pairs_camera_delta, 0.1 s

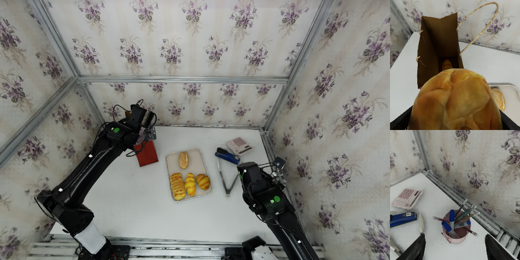R 291 180 650, 63 -13 77, 70 52 -49, 70. L -234 8 738, -18 -8 98, 97 -15 17, 72. Camera 873, 1 -68 -73

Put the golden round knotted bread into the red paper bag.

R: position x=+0 y=+0 z=+0 rotation rx=+0.0 ry=+0.1 rz=+0.0 grip=+1 | L: position x=-5 y=-5 z=+5 rotation rx=+0.0 ry=+0.0 rz=+0.2 grip=-5
